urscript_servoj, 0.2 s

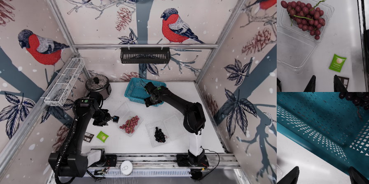R joints 36 117 102 -58 9 15, 388 -54 121, 33 5 -94, 32 -95 6, 77. L joints -2 70 71 -88 15 101, 187 256 199, 6 -24 -97, -97 20 -11, 26. Camera -126 53 880, 64 0 -77, 0 -100 0
servoj([0.6369, 2.0336, 1.7792, -1.0198, 0.1554, 0.2595]) # right
rq_move(36) # right
servoj([-0.0311, 1.2134, 1.2438, -1.5304, 0.2596, 1.7544]) # left
rq_move(183) # left

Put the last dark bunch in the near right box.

servoj([0.4264, 2.1176, 2.0145, -1.0140, -0.0922, -0.4228]) # right
rq_move(22) # right
servoj([-0.1697, 1.1795, 1.1316, -1.3963, 0.3022, 1.9279]) # left
rq_move(182) # left
